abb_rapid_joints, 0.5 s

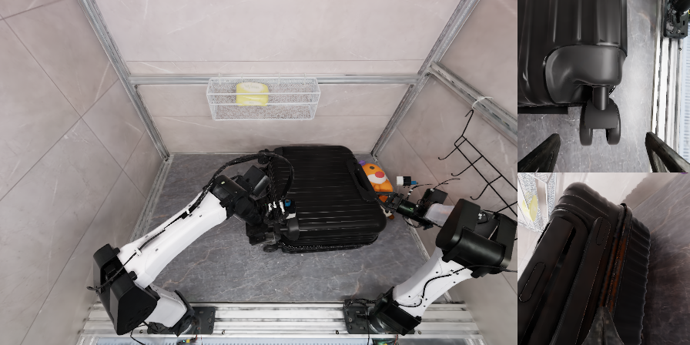R joints -37 114 61 -8 -79 -1, 402 -399 123, 66 73 -16, 28 -45 -85, 0. L joints -41 88 83 -64 21 39, 217 32 218, 0 -49 -87, -100 -8 5, 85. Camera -48 63 802, 64 0 -77, 0 -100 0
T_ROB_R: MoveAbsJ [-36.6,113.6,61.2,-7.8,-79.2,-0.8], vmax, fine, tool0;
T_ROB_R: g_MoveTo 0.0;
T_ROB_L: MoveAbsJ [-41.4,88.4,83.1,-64.4,20.9,39.3], vmax, fine, tool0;
T_ROB_L: g_MoveTo 84.9;

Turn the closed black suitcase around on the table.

T_ROB_R: MoveAbsJ [-37.1,116.0,63.8,-13.4,-81.0,-4.3], vmax, fine, tool0;
T_ROB_L: MoveAbsJ [-41.2,87.6,82.5,-63.1,19.3,38.9], vmax, fine, tool0;
